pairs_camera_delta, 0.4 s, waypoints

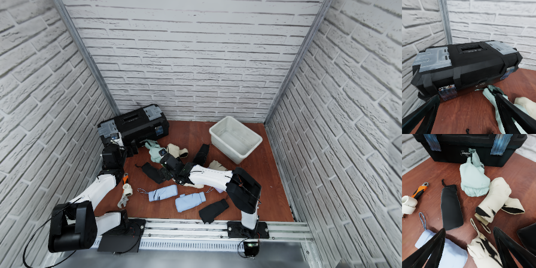R -181 182 856, -49 3 87, 75 -49 44, 82. L -424 54 868, -20 -52 83, 98 -16 13, 94. Camera 915, 3 -63 -78

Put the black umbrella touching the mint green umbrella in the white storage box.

R: position x=-74 y=+29 z=+19 rotation rx=-2.5 ry=-3.9 rz=-13.6 grip=-1
